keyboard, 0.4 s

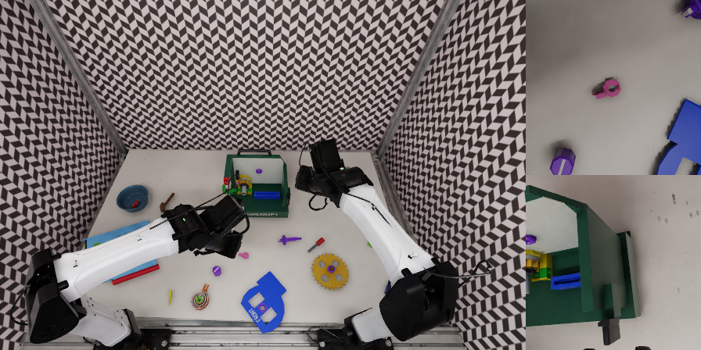R 127 626 495, -18 76 62, 94 31 -11, 20. L -88 701 330, 23 92 31, 91 -9 -39, 36. Camera 870, 0 77 64, 100 0 0

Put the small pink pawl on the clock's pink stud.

L> d10 f24 w11 k10 q7 j5
